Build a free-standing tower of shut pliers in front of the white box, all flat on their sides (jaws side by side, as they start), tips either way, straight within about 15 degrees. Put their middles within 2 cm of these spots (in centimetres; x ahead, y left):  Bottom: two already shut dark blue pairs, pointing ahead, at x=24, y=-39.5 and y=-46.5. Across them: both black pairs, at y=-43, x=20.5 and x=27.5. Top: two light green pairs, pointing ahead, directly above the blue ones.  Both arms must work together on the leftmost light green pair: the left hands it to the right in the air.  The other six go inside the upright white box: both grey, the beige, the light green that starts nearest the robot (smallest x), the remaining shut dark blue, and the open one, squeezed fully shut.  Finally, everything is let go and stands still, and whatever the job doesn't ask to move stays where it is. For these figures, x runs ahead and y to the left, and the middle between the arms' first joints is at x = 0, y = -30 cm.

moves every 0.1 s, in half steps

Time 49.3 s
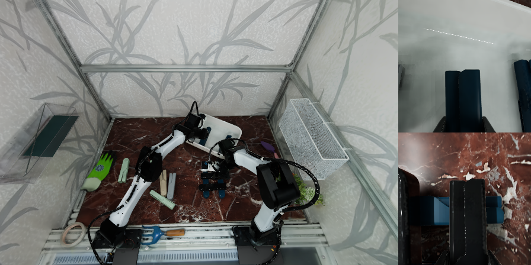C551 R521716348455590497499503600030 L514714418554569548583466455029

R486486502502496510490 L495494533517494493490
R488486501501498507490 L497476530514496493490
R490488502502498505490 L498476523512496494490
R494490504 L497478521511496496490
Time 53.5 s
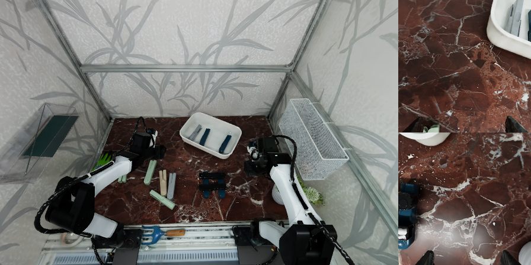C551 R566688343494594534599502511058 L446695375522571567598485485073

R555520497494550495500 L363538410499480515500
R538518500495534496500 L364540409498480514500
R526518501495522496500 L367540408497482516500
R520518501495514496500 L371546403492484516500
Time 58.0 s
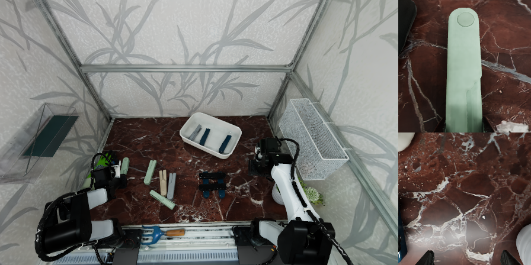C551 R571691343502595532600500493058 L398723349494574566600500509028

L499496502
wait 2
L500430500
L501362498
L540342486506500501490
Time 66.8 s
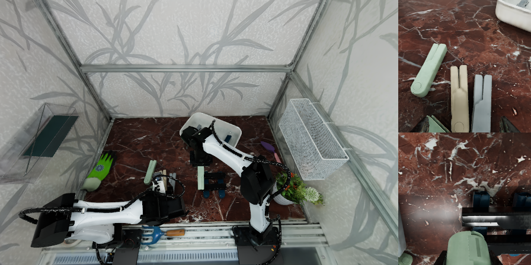C551 R505694351500600507600500503032 L460694327488554583599500514063

R631534489451496496490 L413560561414550499508
R625538484453494497490 L427566556410562499500
R590556479461492499490 L447554546435562498500
R559578475468490498490 L463534540462558491500
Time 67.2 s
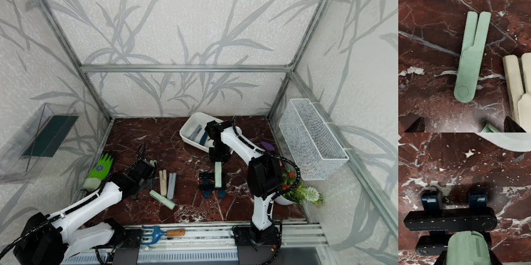C551 R528698354501599488600499497032 L434706338491587548600507507070

R525582474477488498490 L492504536489550486500
R501578480482488500490 L498490541504538487500
R496560489487492500490 L510488536510528489500
R495546491489496499490 L517486530511520490500
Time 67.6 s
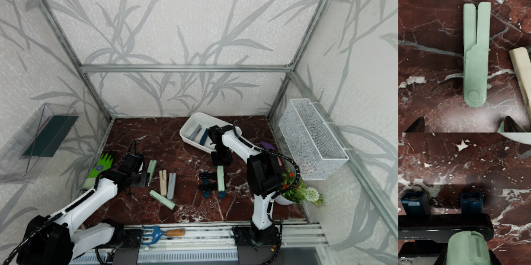C551 R530705352500599485600500501032 L430707340500590543600503492070

R499536488489496499490 L519484525511514492500
R501532485488496497490 L518484522511508492500
R501532483487498496490 L514484522511504492500
R501530483487498496490 L513484524512504493500
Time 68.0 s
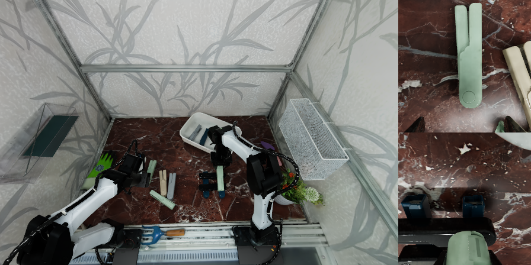C551 R530706353500599484600500501032 L431707341503590543599502488070

R503528484488498497490 L510484520512502494500
R502518487490498498490 L507488517509500495500
R499506493 L504492511506500496500
L502494505
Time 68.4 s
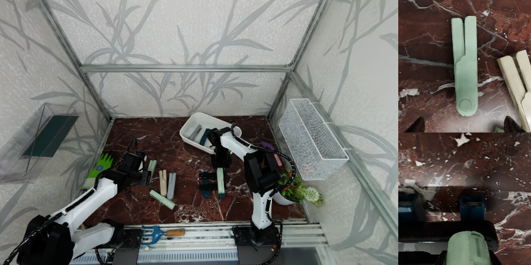C551 R530709351501598480600499502032 L432706343505588547599500488070

L499496502
hold
hold
hold
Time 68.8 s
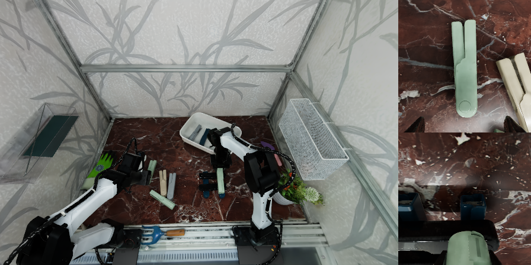C551 R530709351502598479600499502032 L432705343506588548599500488070

hold
hold
hold
hold
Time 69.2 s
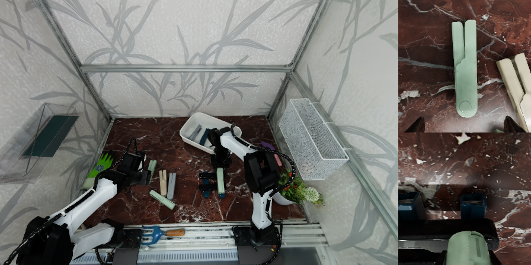C551 R530709351502598479600499502032 L432705343506588548599500488070

hold
hold
R500508500 L501520512
R500516500 L506538525497498501500
R500514500500500500514 L508560539
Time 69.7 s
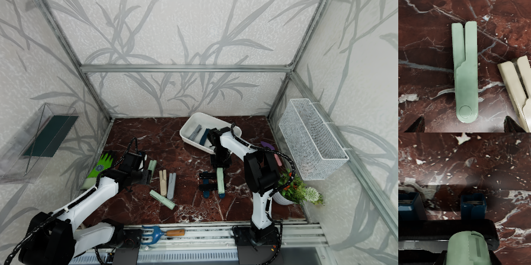C551 R530709351502598479600499502032 L433708345505588546599500488070

R502512501502500501513 L510570545500496500500
R500510500500500500512 L508562548
R501510498 L507552550507496499500
R501508498 L505542549510496498500
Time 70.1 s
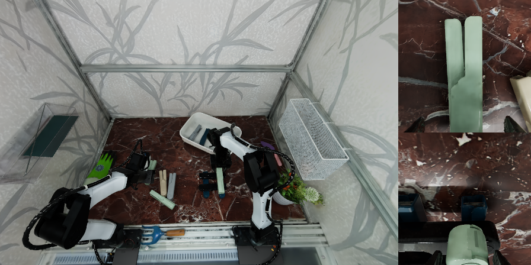C551 R530710351502598479600499502044 L434719350505590544599500489070

R503508499 L504540542507498499500
R503508499 L504526529507498499500
R500506500 L502514519
L501506512
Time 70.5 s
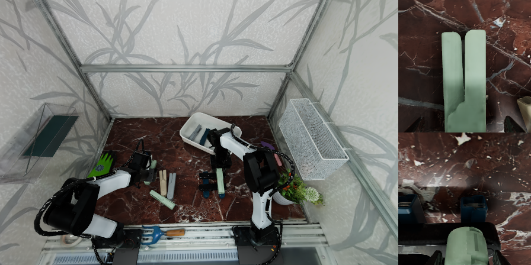C551 R530710351502598479600499502044 L434722354505588547599500490070

L500506504
L497508501
L496510498
L497510496497500501460
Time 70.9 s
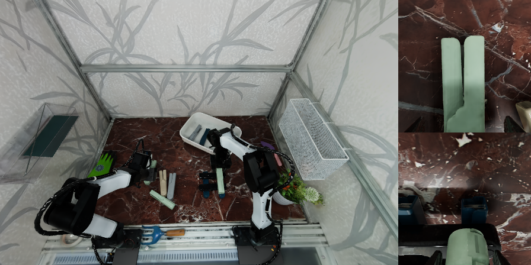C551 R530711351501598479600499502044 L434723355505588548599499490061

L497508496497500501460
L498504499499500502460
L498502499499500502469
L498502499499500502470
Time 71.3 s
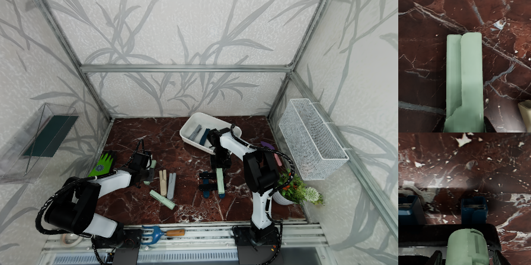C551 R530711351501598479600499502044 L434723355505588547599500490031

L498502499499500502471
L498502499499500502471
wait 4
R501450498 L499442497
R503398499 L499380497
R531374495513502502500 L516340494
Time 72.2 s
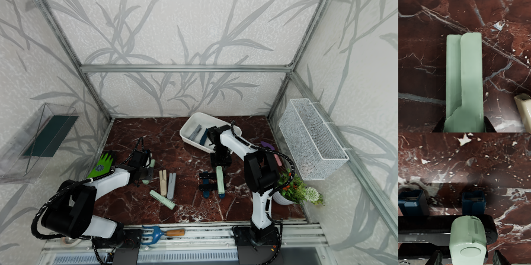C551 R529704352501598480600499502044 L434715355504588546599501490031

R565374484524504500500 L537322496504498497490
R614406461537506498500 L579382469496496498490
R646432463548510496500 L611444444489492499490
R657458473557510496514 L629486433487486500490
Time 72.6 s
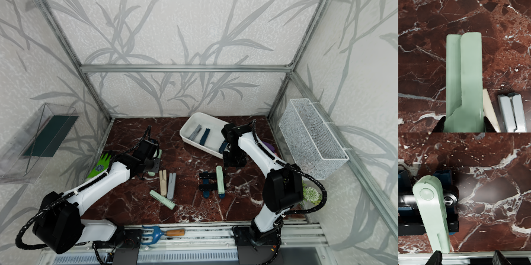C551 R545691345499600494600501497047 L450696353506587549599502485031

R650470492564506495514 L632492446489480499490
R623484508563502494507 L631482463497474496490
R603492516556500494500 L631472472503472495490
R573496524547496494500 L628470473505472494490
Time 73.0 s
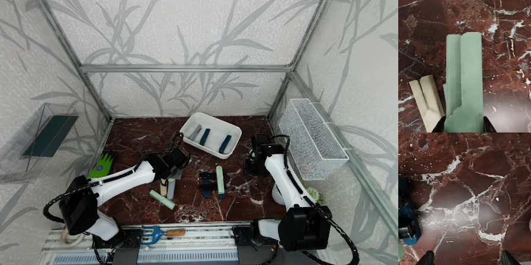C551 R566691339500598517599501490058 L475697346503589546599503487031

R556496527538494494500 L625472471504472495490
R531488528531494495500 L618474470504472497490
R516484527524494496500 L617476469504474497490
R504480524519496498500 L610480468501476498490
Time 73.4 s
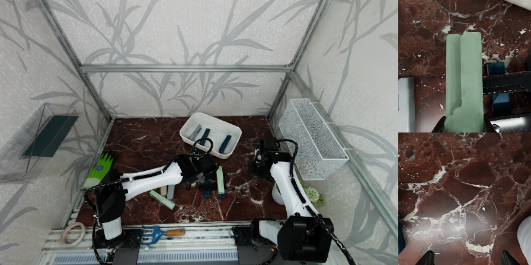C551 R571693341502597526600500491058 L499696342502588547600501494031

R504482520516498499500 L605484466500478500490
R503484517514500498500 L573518473499482502490
R504484515513500500500 L542552478501484503490
R503486512512500499500 L502568486500486504490
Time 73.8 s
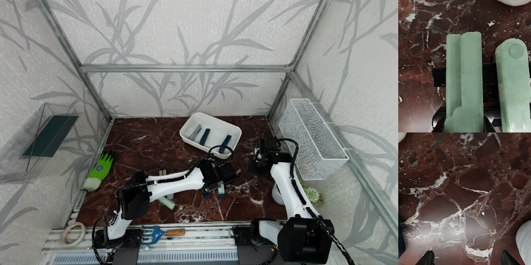C551 R571691342503596530600500492058 L514701337500588547600501498031

R501490507509500500500 L493564497501488503490
R500496504 L495536502503492499490
L501510503504494495490
L503494504504494495490
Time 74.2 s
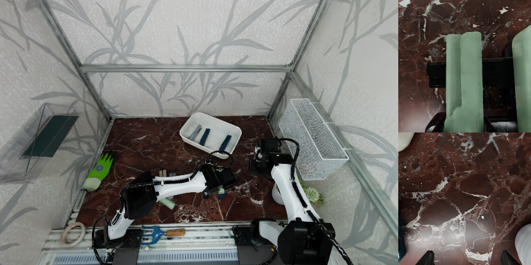C551 R571690343503594533600500493058 L513709337498589546600502500031

L499490502504494497490
L497490501503494499490
L497490501
L497490501
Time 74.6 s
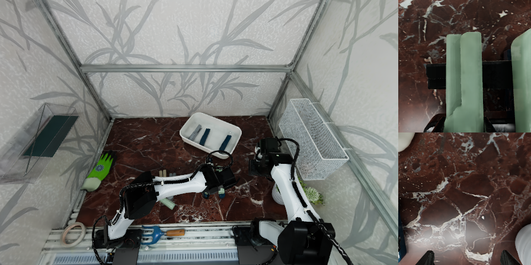C551 R571690343502594533600500493058 L513708337498588547600502502031

L498492499
L498492499
L500492500
L500494500
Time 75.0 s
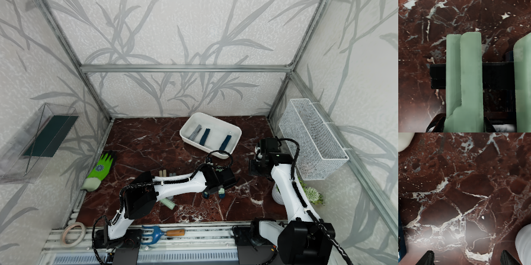C551 R571690343502594533600500493058 L513708337497588548600502503031

L500496500
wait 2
L500508500
L502516501
L502514501501502498514
L502514501500502500514
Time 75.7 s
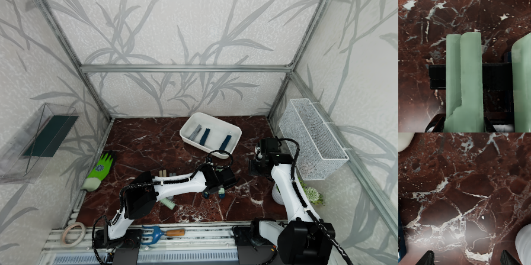C551 R571690343502594533600500493058 L513708338497588548600501503037

L498446499500502500512
L496380498
L453368500497502501500
L404392496
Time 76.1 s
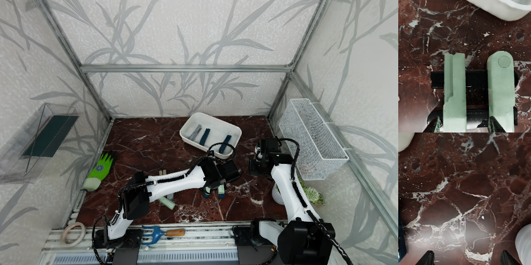C551 R571690343502594533600500493058 L516695339501587550600496503043

R467504495500498500489 L337452489489502510500
R435506491502496501489 L315484494487502509500
R390508485504494500494 L322502497485504504515
R366504485509498500500 L342506498488508497515
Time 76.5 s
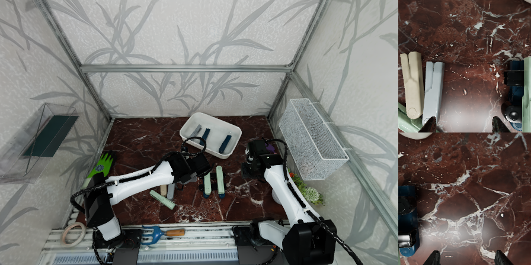C551 R562693341499595531600500500047 L485688338493589546600505507050

R358502488512504499500 L355504497488510492508
R361504489513512500500 L359506495489512490500
R366506494513516500500 L360504496489514490500
R365502500515516501500 L360506496490516493500
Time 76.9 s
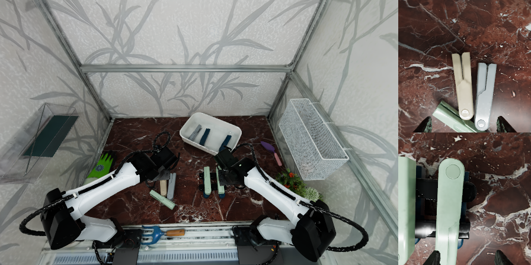C551 R536696335498595531599498511047 L457688339492591542599503510058

R361490509518516504500 L363508495490518493500
R357486512522514506500 L365512495489520495500
R358488510520512505500 L367512494489522495500
R360492506520510505500 L372512494490526493500
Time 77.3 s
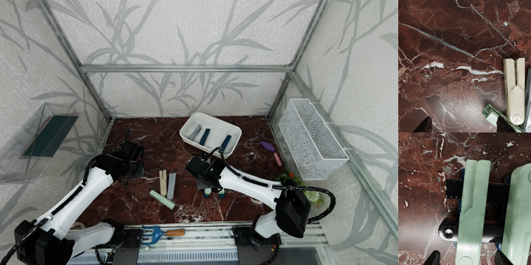C551 R509698333498593535599497514047 L425687339491592537599503515058

R361492504517508506500 L388514493490528493500
R362494501517508506500 L406516493490530493500
R365494500515506505500 L443520495493532492500
R368496499516504503500 L466522497495530491500
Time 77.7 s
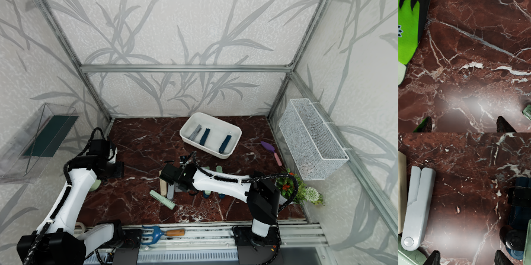C551 R485699331494592540599499516047 L405688338491594533599504514058

R373498497515502501500 L496518503498526490500
R377500492514502498500 L512514503500522491500
R391510492512502497500 L518512504502518492500
R403522494511502496500 L518510504504512491500
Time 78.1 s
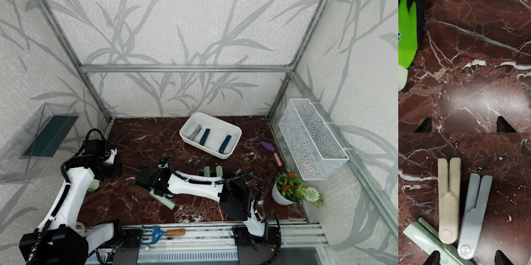C551 R465700330491590543598501519047 L404689338494595532600504507058

R448534497510504494500 L516510503504510491500
R481540502510504494500 L516510503504508491500
R505526504509506495500 L513504506503506493500
R503512508508506497500 L507498508504504495500
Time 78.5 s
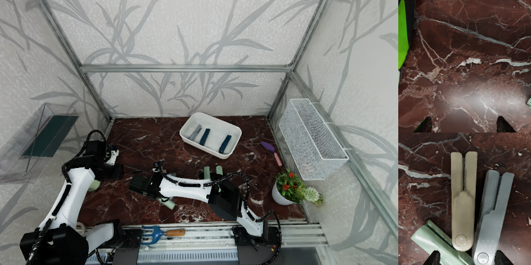C551 R459706328492590543598499519047 L406690337498595531600501503058

R499504506507506499500 L503496508
R498500508507504499500 L500496504
R498502508507504499500
R498502508507504499500
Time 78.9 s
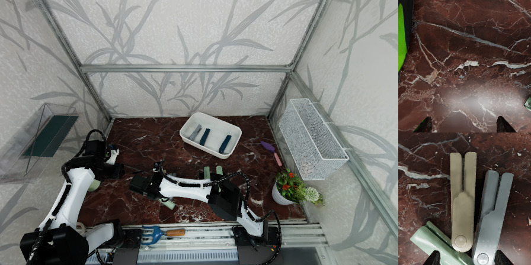C551 R459706329493590544598499519047 L406690338499595533600500502058

R499502506507504499500
R498502504505502498500
hold
hold
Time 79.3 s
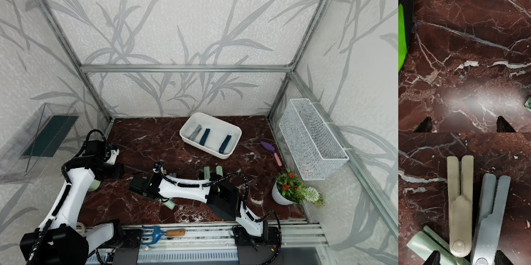C551 R459707329494588546598497517047 L406690338499594533600500502058

R496496498
R498496499
hold
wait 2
R494512526
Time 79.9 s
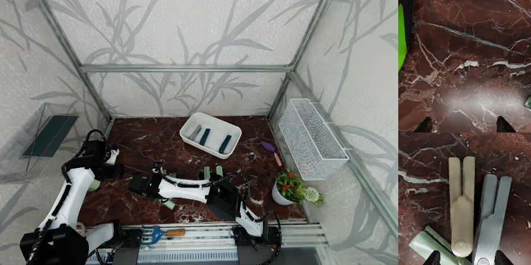C551 R458706330494588547598498517047 L406690338499594533600500502058

R486524553
R474546596
R469564631
R477550600
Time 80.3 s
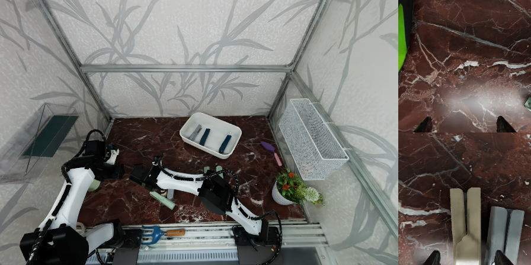C551 R455713344496588548599497514047 L406690338499594533600500502058

R485528550497492501500
R493504506497490501500
R482492487496488505500
R484514501496490505500
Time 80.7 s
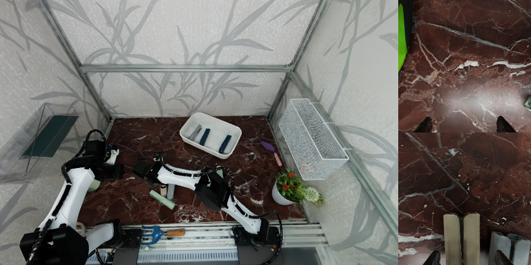C551 R454716349496588548599496516047 L406690338499594533600500502058

R488534516496492503500
R490548526
R494560526
R499550521
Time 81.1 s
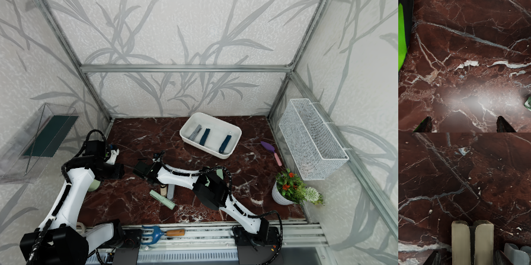C551 R452721351494588547598497518047 L406690338499595533600500502058

R500530513
R498514508
R497508505
R498508504
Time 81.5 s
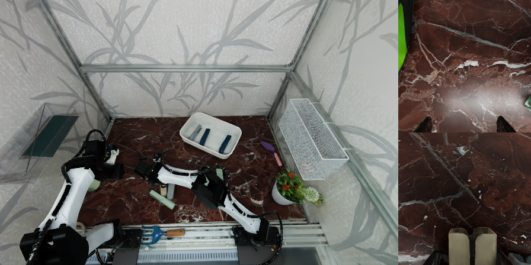C551 R452723352494588547598497518047 L406690338499595533600500502058

R501508503
R503508504497500501460
R503508504497500501460
R504508502498500499473
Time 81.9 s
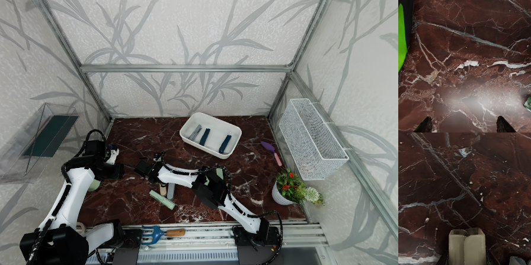C551 R452723352492588546598499519028 L406690338499595533600500502058

R503506499498500499473
R504506497499500497473
R504506497
R504506497
R504506497
R504506497
R504506497
R504506497
R504506497
R504506497
R503506499
R504506500
R504506500
R504506497
R504506497
R503504499
R504504500
R504504500
R503504499
R503504499
R504448497
R504390497
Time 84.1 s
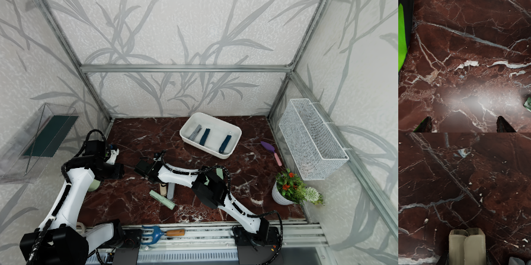C551 R453722352494589545598497519028 L406690338499595533600500502058

R507338503
R507294514503502508490
R536314535505508509490
R573356550503512504490
